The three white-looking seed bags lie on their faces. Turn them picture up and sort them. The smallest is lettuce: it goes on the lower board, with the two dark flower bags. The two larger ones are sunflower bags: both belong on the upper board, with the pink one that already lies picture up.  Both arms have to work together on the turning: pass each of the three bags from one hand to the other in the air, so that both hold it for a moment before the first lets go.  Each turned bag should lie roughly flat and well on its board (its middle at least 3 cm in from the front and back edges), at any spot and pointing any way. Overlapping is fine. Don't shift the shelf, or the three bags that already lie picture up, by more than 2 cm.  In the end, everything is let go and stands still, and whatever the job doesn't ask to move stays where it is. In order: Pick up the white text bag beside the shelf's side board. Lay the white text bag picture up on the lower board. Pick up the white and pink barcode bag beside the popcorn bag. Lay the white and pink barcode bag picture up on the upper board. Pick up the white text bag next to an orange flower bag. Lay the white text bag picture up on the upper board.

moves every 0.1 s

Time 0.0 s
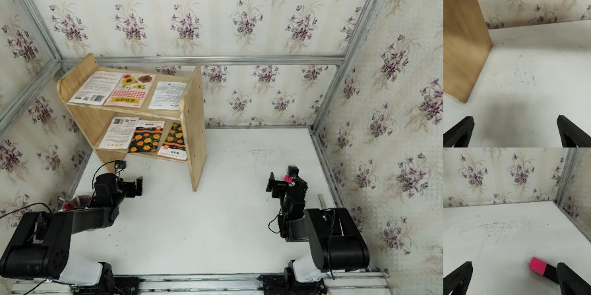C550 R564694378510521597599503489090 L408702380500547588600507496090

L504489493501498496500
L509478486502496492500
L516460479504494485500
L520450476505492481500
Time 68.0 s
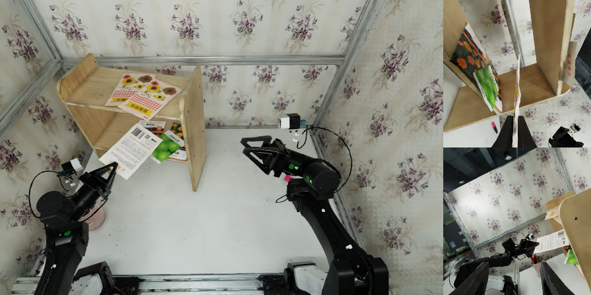C550 R514608343406469515499545589055 L421647356550489586521405476004

R500501502 L529490471512518512497
L529490471513517512497
L531490469514518511497
L525491475512515509497
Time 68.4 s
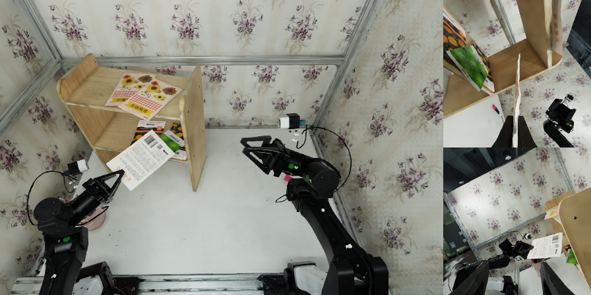C550 R514608344406469515499545589055 L429645347565488575524410464004

L528487473514516510497
L532482472517518511497
L527483476516514509497
L528475478519514508497
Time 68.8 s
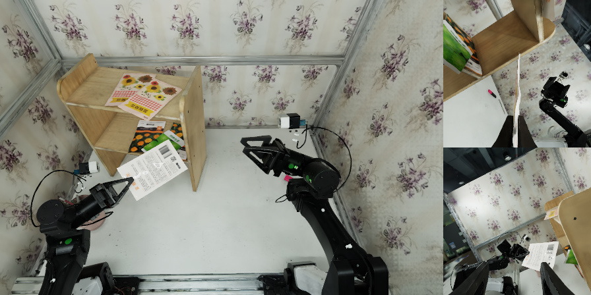C550 R514608344406468515499545589054 L437645342576488563523413456004

L530466480523514508497
L525466483522512507497
L524459488524511505497
L525456493525510504497
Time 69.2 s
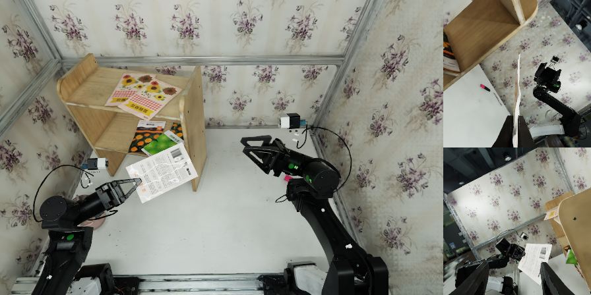C550 R514608344406468515499545589054 L446639338586486549519420443004

L526456494524510503497
L524451498525508501497
L522448501526506499497
L523444504527506498497
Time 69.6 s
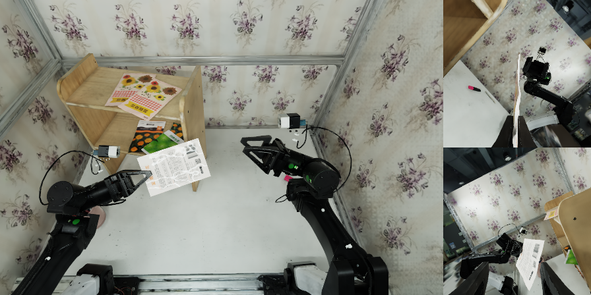C550 R514608344406468515499545589054 L455630339592483535512428431004

L515455502523503498497
L514454502523502496497
L514454501522501496497
L517450502523503495497
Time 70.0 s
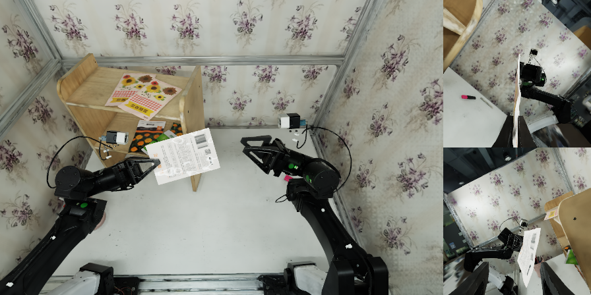C550 R514608344406468515499545589054 L461622342594479527507436424004

L513454502521501495497
L510460500519501495497
L507464499517500495497
L506467498515500495497
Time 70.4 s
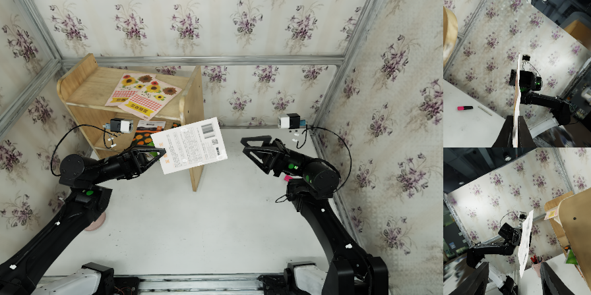C550 R514608344406468515499545589054 L465615345594475522504443418004

L504470498514499495497
L504473497513499495497
L503474497513499495498
L503474497512499495497
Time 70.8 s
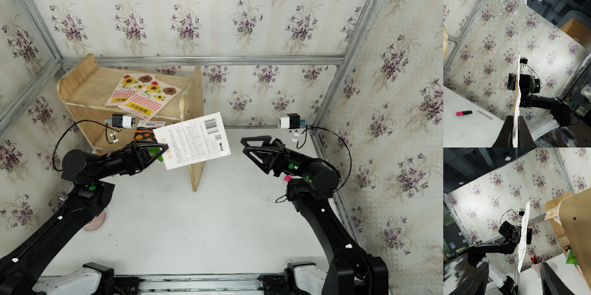C550 R514608344406468515499545589054 L467612346594474520502446416004

L502474497512499495497
L502475496512499495498
L500478495511499495498
L499480494510499495498
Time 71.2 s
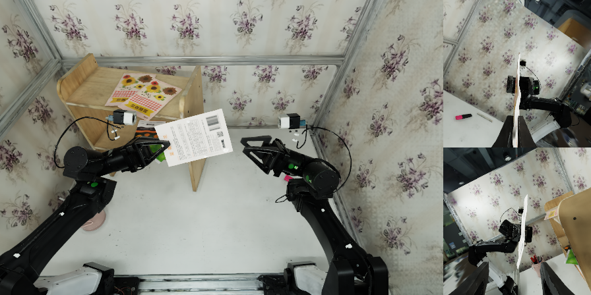C550 R514608344406468515499545589054 L468610346594473518502448414004

L498481494509499496498
L498482494509499496498
L498482494509499496498
L498483495508499496498
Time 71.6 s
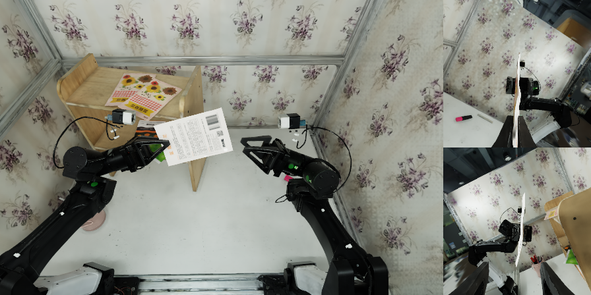C550 R514608344406468515499545589054 L468609346594472518501450413004

L498484495508499496498
L499488496506499497498
L499493497503499498498
L500498499
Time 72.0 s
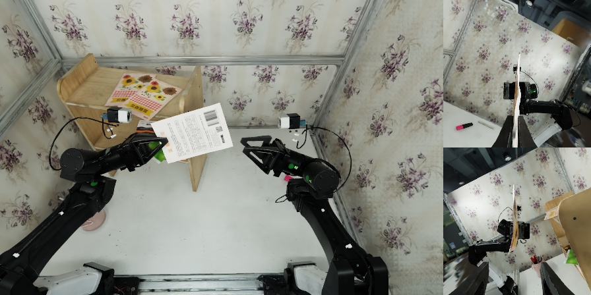C550 R514608344406468515499545589054 L468605345593468517501455411004

hold
hold
hold
hold
R490498501500500500492
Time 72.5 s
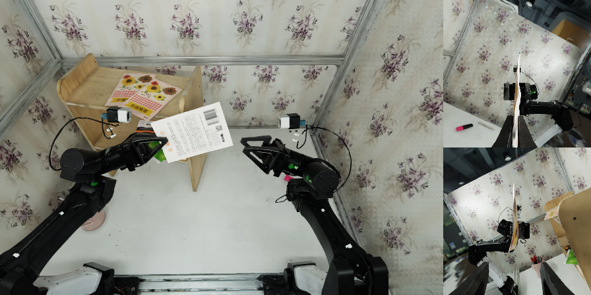C550 R514608344406468515499545589054 L468605345593467517501455410004

R482496502500500500492
R481495503500501500495
R485491504501503500491
R488487504503504501492
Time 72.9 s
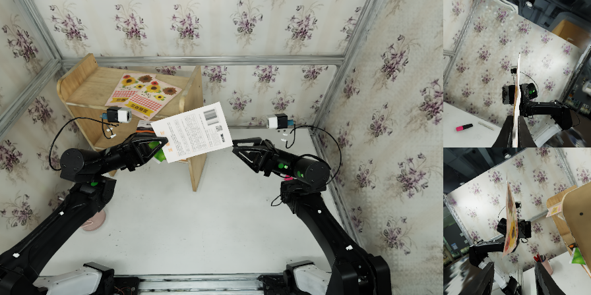C550 R508610344406469514497549587043 L468605345593467517501455410004

R489486502504503501500
R491487502504503501500
R493488501504503501500
R494488501504503500500
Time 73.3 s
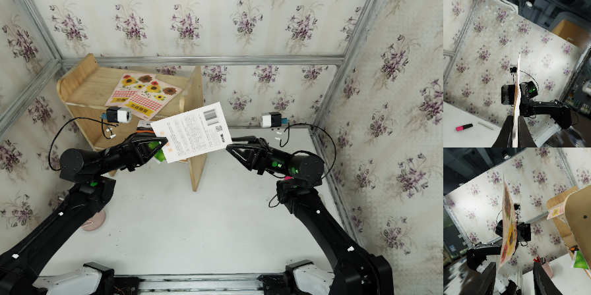C550 R504609345406469515498549587039 L468605345593467517501455410004

R494488501504502500491
R494487500504502500491
R494488500504502501495
R497490500504502501470
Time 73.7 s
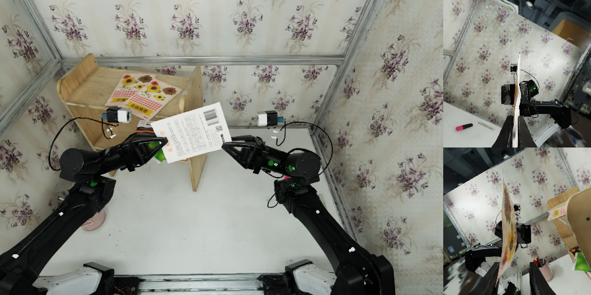C550 R502608345406469515498549587031 L468605345593467517501455411004

R499491500504502501470
R501492501503502500488
R501493501 L500499496
R501493501 L501499496
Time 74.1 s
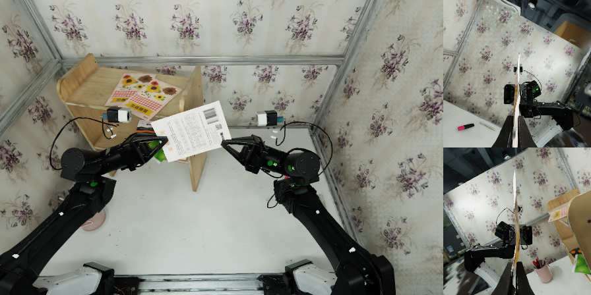C550 R501607345406469515498547588003 L468605346593467519503454411004

R501493501 L500499496
R501494500 L500499497
R501494500 L501499497
R501495500 L501500497
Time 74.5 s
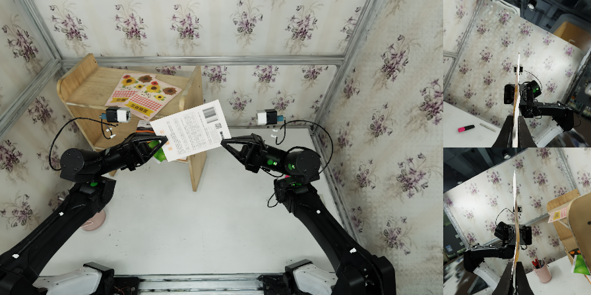C550 R501607345406469515499547589002 L467605346592467519503455411004

R501496500 L501501497
R502497500 L501501497
R502497501 L501501498
R501498500 L501501498
R501497500 L501501498
R501498500 L501501498
R501498500 L501501498
R501498500 L501501498
R501498500 L501501498
R501498500 L501501498
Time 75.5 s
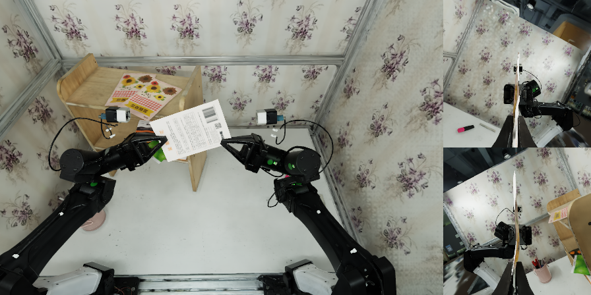C550 R501606345406469515499546589002 L467605346592466519502456410004

R501498500 L501501499
R501498500 L501501499
R501498500 L501502499
L501502499
L501502500
L501502500
L501502500
L501502500
L501502500
L501502500
L501502500
L501502500
L501502500500501500540
L501502500500501500540
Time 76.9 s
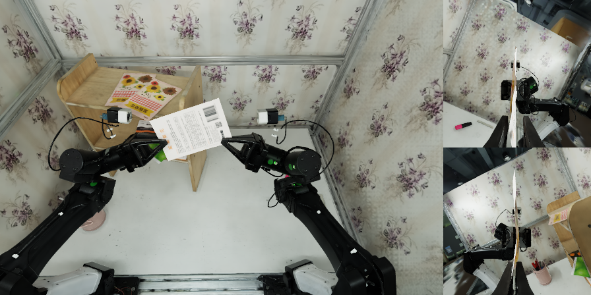C550 R501605345407467517500545589002 L468606343594470513498456410028

L499500504500498499540
R497506496499496497499 L495495513500492496521
R496508495499495496499 L494493516500491495514
R496508495499496496499 L494493516500491495500
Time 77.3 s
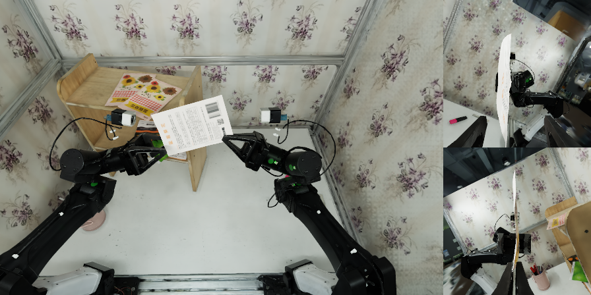C550 R502604346408465518501545589002 L469607341596472509495455411061

R496507496499496496499 L495493514500491495500
R497506498499497497499 L496493512501492495500
R498505499 L496494509501494496500
R499503500 L490499505500496497500
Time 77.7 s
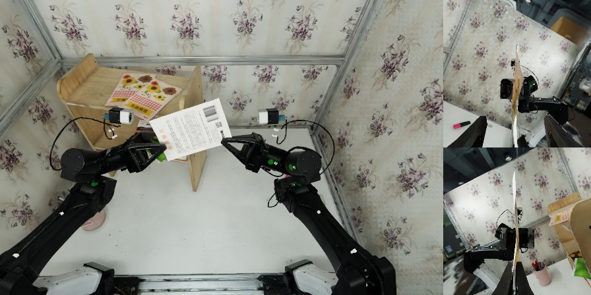C550 R501605345407468515499545589002 L468606344594469515499455411061

R499502501 L483503501
R500502502 L472507498500497500500
R500501502 L465507493500498502500
R501506502505506498499 L463501491500494505500
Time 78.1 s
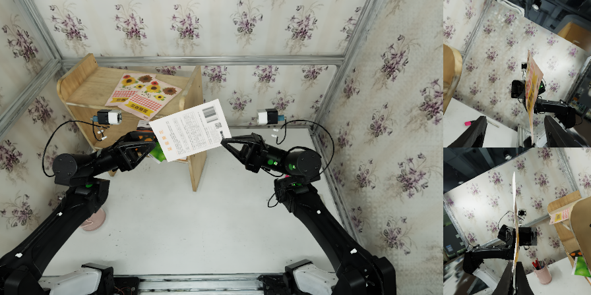C550 R501606345406469515499545589002 L459608348592469524507453412061

R501512502510511496499 L465495492501491508500
R503514500515516495499 L465494496499489511500
R505516499517519494499 L464497503496487512500
R503514501512515495499 L476500504495492509500
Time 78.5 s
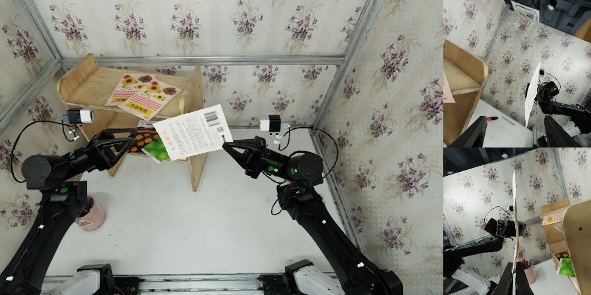C550 R502607343407470522512532594002 L445605349589475539526456414061

R504513502512515494499 L476503504494493509500
R506514502512516494499 L472504505493491509500
R505514502509514494499 L475500503495492508500
R507510497511515494499 L475498500496492507500
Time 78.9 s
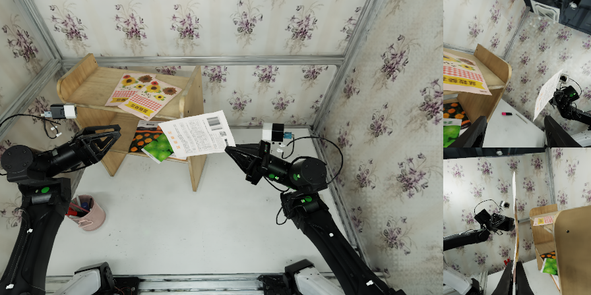C550 R504609342409472529525519595002 L436606353584483552539453421061

R508508496513516493499 L475499499496492507500
R510506493515518491499 L481499498496495506500
R512504491516519490499 L492499495498499504500
R511501491516520489499 L503500493499503503500
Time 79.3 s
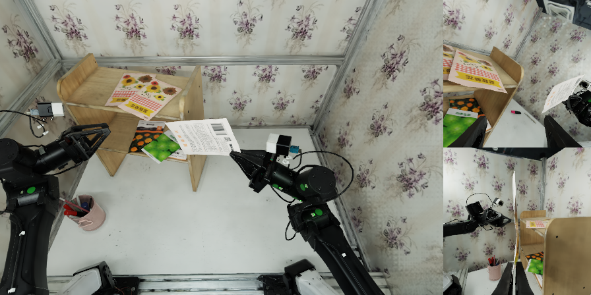C550 R507607337412473538539502592002 L429606355580488559548453426061

R510497491516520488499 L504500493499503502500
R506490491516520488499 L505499492500503502500
R504485491517520488499 L505497492501503502500
R495482496518520487499 L504496492501503501500
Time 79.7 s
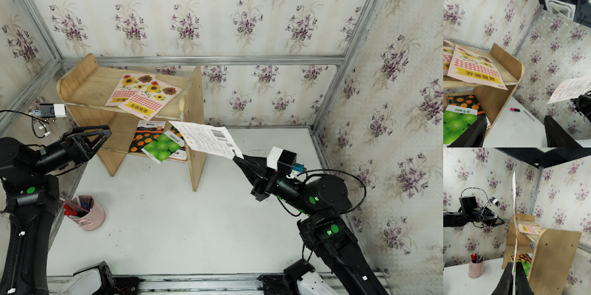C550 R508601329415473545551481584002 L429607355581490558547452426061

R488482502518521486499 L503495493
R477486513516520486499 L502496495
R470491523515519486499 L502497498
R469495527513518487499 L500498500
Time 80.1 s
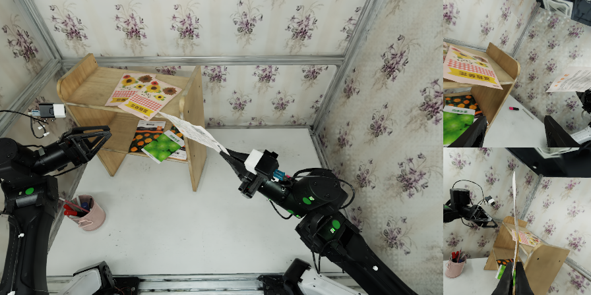C550 R499595329417475550556461573002 L430606353582490557546453425061

R468495527513516489499
R469489522514513491499
R469484520514511493499
R468481520515509495499
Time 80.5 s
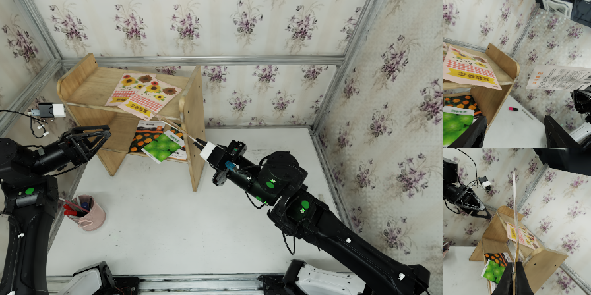C550 R485596337419483556555447564002 L430605353582490557546453425061

R468479518515508496499
R468479518515508496499
R467482519515508495499
R467484521516508494499
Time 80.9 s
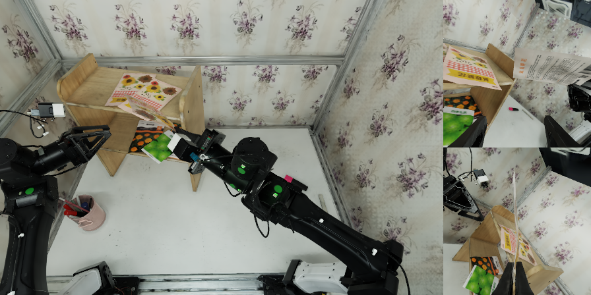C550 R473594344420483558553435554002 L430605353582489557546453425061

R469486521515508494499
R469489523516510492499
R469492525517511490499
R480492518514509493499
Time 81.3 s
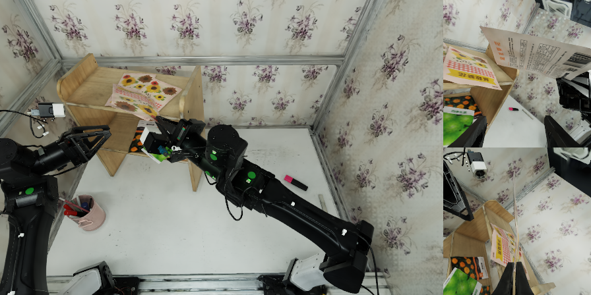C550 R462593352423485562549423541002 L430605353582489557546453425061

R486496518514511491499
R489497518514512490499
R491498521515514487499
R492505523514515485499
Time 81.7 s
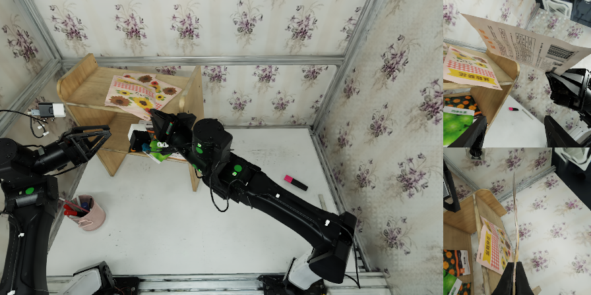C550 R459593358428485568542413526002 L430605353582490557546453425061

R496512523513516482499
R499514523512517481499
R504515523512517481499
R507515523511517481499
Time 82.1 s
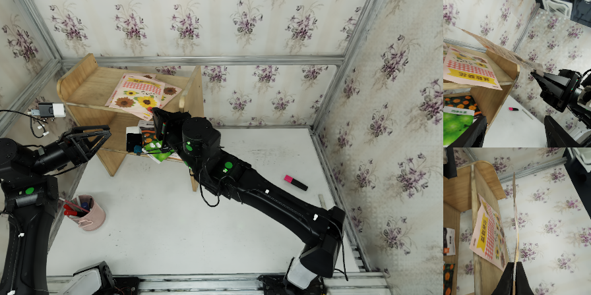C550 R459598364437491577527404511002 L430605353582490557546453425061

R509517522510517482499
R509518521508515483499
R508516519507513486499
R505517516505510488499
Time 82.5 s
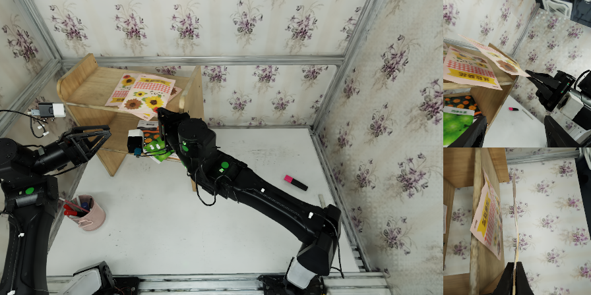C550 R461601368445494583513401501002 L430605353582490557546453425061

R504517516504509491499
R502518515502507493499
R502518514501506495499
R501517513501505496499
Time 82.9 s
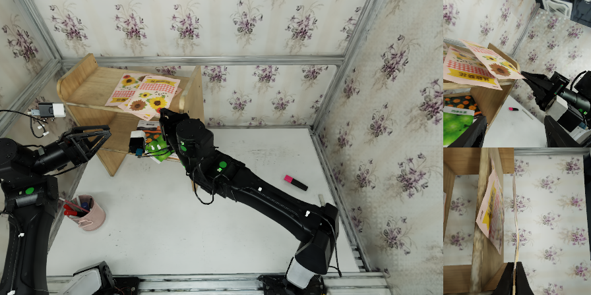C550 R462604371449496586505400499002 L430605353582490557546453425061

R501516513502505496499
R500515513502505497499
R500512511502504498499
R500508508501503499499
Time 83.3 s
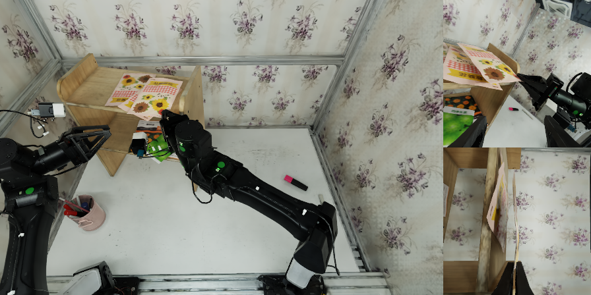C550 R462607373451498587501400498002 L430605353582490557546453425061

R500506507
R500505506
R500505506
R500505506
R499505505
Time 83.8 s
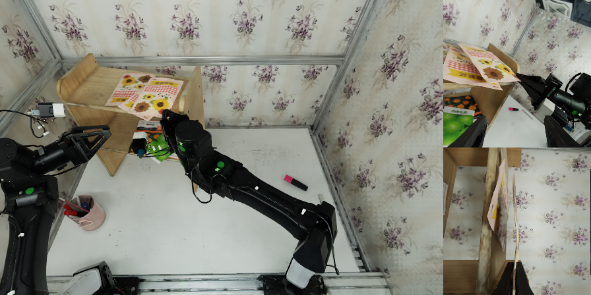C550 R462607373452497588501400497002 L430605353582489557546453425061

R499504504
R499502502
hold
R501498500
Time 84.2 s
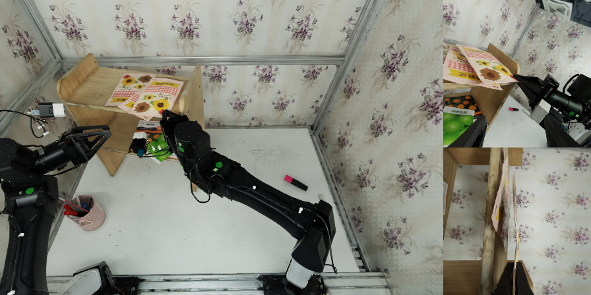C550 R462609374453497588501400497002 L430605353582489557546453425061

hold
hold
hold
R500504499
R500507499
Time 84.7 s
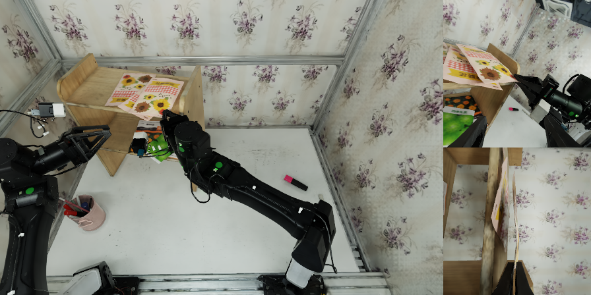C550 R462609375453497588501400497002 L430605353582489557546453425061

R500508498
R501504497
R501497497501500502540
R502497497501500501540
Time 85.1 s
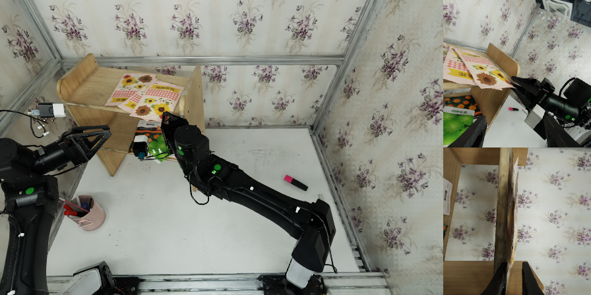C550 R462612375453497588501400497028 L430605353582490557546453425061

R502495497501499501540
R502495496501499501540
R502494496501499501533
R502493496501499501514
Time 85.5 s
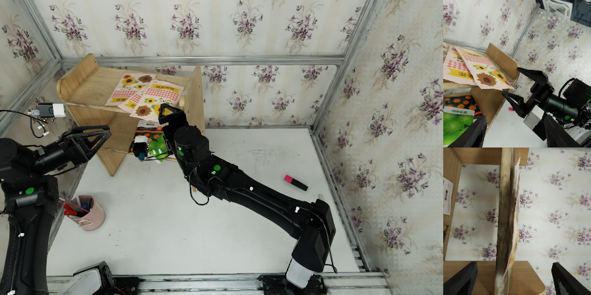C550 R462613375453498588500400497080 L430605353582490557546453425061

R502493496
R502493496
R502493496
R505493491
R507493487
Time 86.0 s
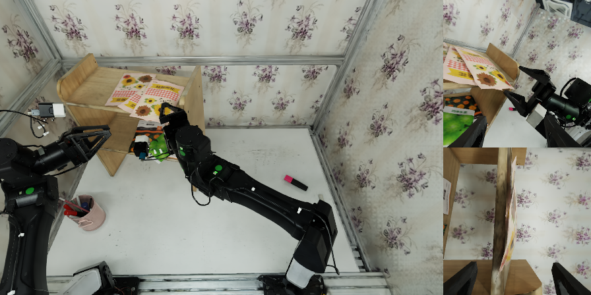C550 R463612374453497588501400497080 L430605353582490557546453425061

R511495480
R513496474
R515499467
R515500467
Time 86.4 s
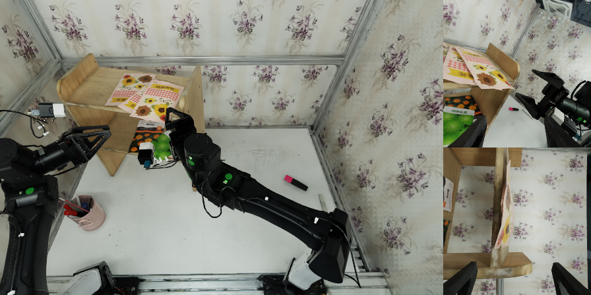C550 R468609365452495588502400496080 L430605353582490557546453425061

R515501471
R509503483
R507506487499502499500
R505509489498502498500
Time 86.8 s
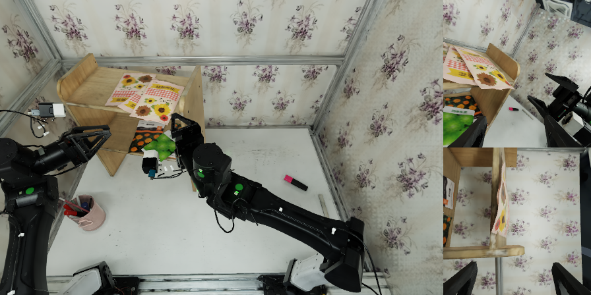C550 R471608359452494588504400495080 L430605353582490557546453425061

R504510487498502498500
R504506487
R505505489
R504506491
